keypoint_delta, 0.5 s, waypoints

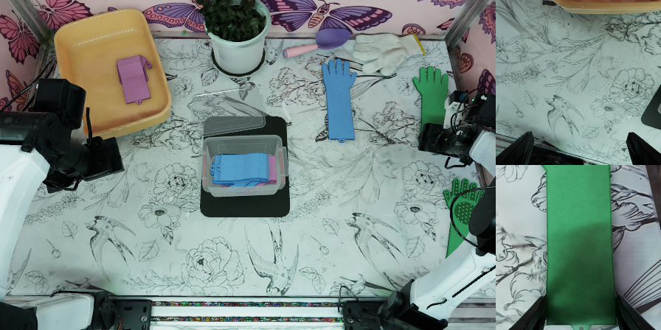R 481 849 414, 9 88 47, 98 0 -19, 66. L -299 690 265, -5 99 15, 94 0 34, 91. Camera 864, 1 93 38, 100 -1 0

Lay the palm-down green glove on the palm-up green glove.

R494399481515501494483502499 L500500501500501499500500499
